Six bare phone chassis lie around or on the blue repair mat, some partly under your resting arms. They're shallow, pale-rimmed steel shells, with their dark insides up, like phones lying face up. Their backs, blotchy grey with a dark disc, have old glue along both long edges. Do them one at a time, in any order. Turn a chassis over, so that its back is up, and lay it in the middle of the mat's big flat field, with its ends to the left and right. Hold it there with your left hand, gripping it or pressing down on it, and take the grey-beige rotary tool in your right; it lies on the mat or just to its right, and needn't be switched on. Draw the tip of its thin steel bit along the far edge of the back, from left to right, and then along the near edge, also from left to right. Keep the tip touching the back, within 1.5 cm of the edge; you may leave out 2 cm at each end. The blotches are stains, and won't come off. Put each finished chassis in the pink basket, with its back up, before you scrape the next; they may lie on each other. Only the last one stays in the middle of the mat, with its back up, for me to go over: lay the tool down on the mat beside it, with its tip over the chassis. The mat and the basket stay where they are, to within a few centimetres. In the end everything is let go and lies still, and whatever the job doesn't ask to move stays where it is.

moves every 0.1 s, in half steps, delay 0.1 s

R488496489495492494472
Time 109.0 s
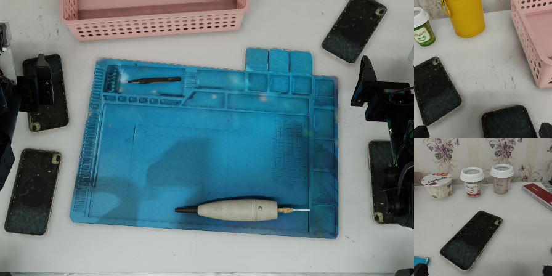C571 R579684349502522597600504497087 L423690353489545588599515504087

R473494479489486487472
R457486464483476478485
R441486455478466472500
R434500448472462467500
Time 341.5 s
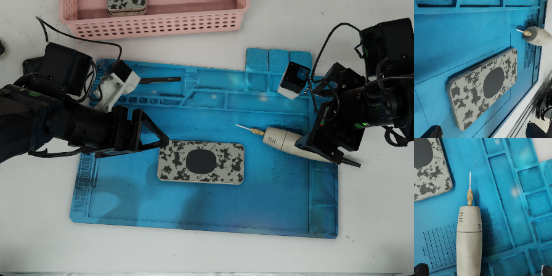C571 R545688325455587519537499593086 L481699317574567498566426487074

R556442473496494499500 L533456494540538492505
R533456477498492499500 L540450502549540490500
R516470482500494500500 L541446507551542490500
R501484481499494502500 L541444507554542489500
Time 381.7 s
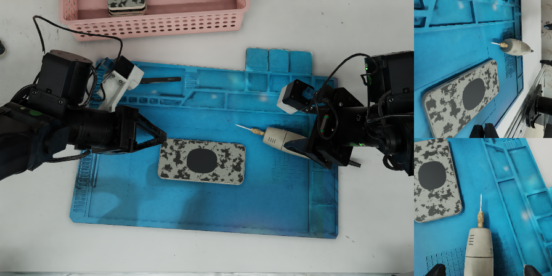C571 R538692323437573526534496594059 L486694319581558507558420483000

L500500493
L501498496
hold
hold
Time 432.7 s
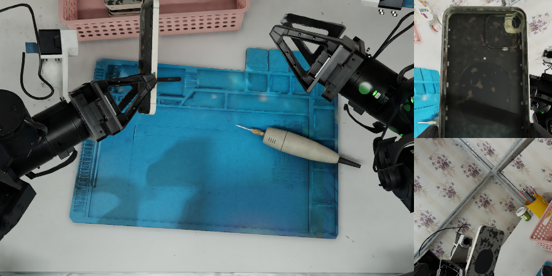C571 R522632334418481554522576561086 L486651324583506555532413462070

R469458492504506530500 L547396458541512463490
R478466489505504521500 L539396462541510463490
R479472485507500515500 L534402463538510463490
R480478483506498512500 L526410464534508466490
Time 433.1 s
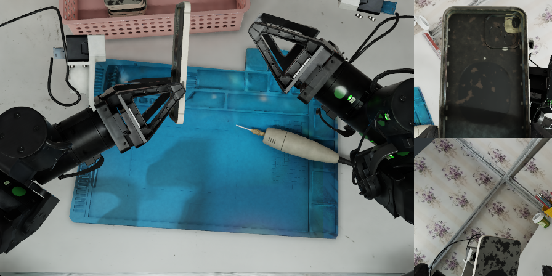C571 R516629332419474553515578560086 L495646320587494549521414453070

R485482487506500509500 L514414466531506470490
R490484493507502507500 L509416467530504472490
R497486498507502507500 L505422469527504475490
R501486498508504506500 L505428472526504477490
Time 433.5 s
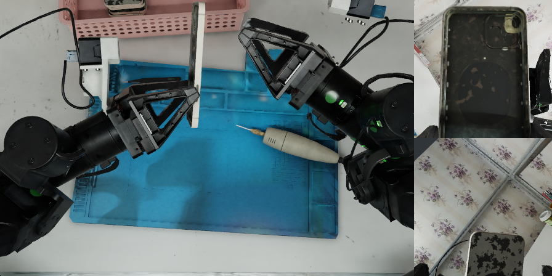C571 R514628330419473552512579561086 L499642317588484545512416447070

R501486498507504505500 L505430472525504479490
R501486498507504505500 L505430472523504477490
R501486498507504505500 L505428472523506477490
R501486498507502505500 L501428474523504477490
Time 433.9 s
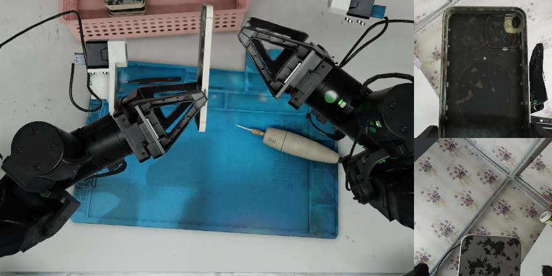C571 R514628331419472552512579561086 L502641316588481543509417445070

R501490498505502503500 L497428476522502479490
R500496500 L495428477522502479490
L492430480521502481490
L492432480520502482490
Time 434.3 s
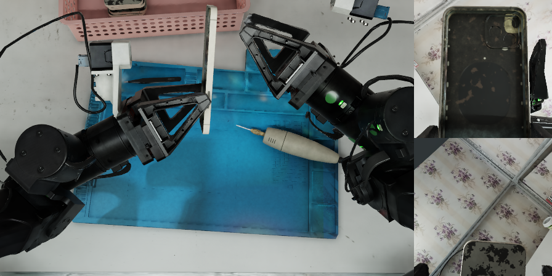C571 R514626330420469552511577563086 L503641316588479542507417444070

R499504502 L492434480520502482490
L492434480520502482490
L491438481519502484490
L493448485516500487490
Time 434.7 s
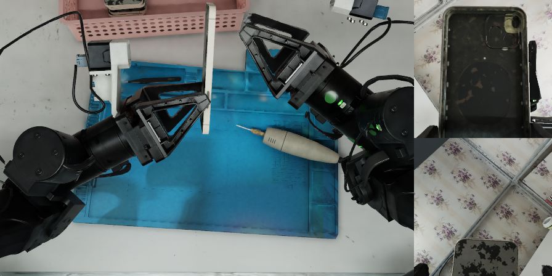C571 R514626330420469552511577563086 L502637315588474541504419441070

L493462490511500491490
L498484496505500496490
hold
L500506503
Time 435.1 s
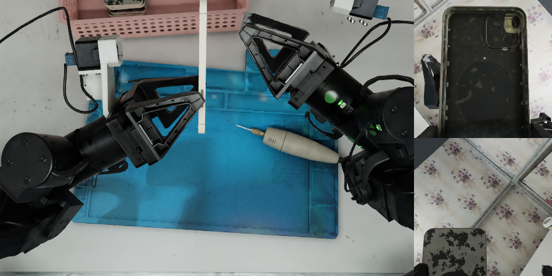C571 R514626330420469552511577563086 L501632313586468539500423436070

L500508503
L500508503
L500508503
L500508503
L502508501
L502506501
L500506503
L502506501
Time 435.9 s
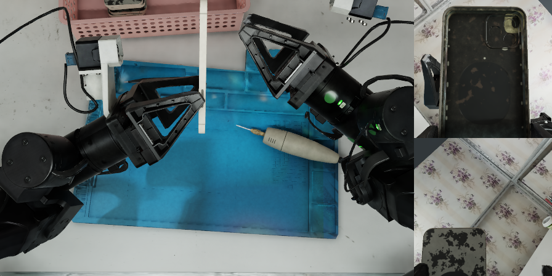C571 R514626330420470552511578562086 L502632313587468539500422437070

hold
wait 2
R481500482503492500500
R466500466503486500500
R466500466503486500500
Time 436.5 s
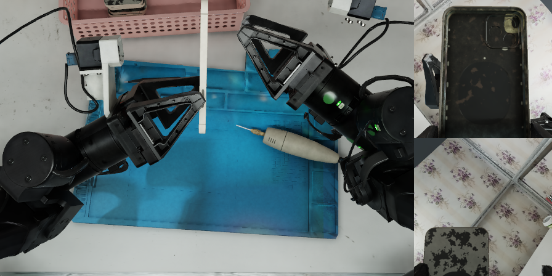C571 R511626328419470550509577563086 L502632313587469539500422437070

R469500468502486501500
R475498473502490501500
R475498473502490501500
R480498476502490501500
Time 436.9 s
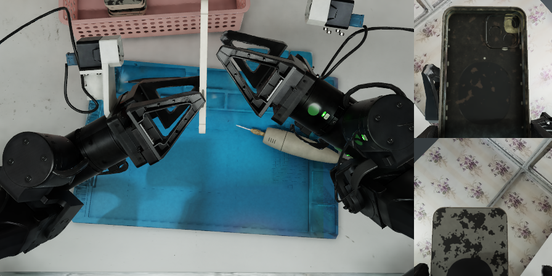C571 R506626323415470543505577563086 L502632313587469539500422437070

R484498484502494501500
R485498490502494501500
R484498491500494500500
R485494494
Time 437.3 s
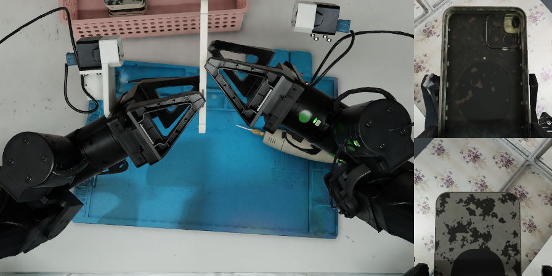C571 R503628321413471541503578563086 L502632313586469539500422437070

R483490493503494502500
R483488496503494502500
R490484500
R497478498505498503500
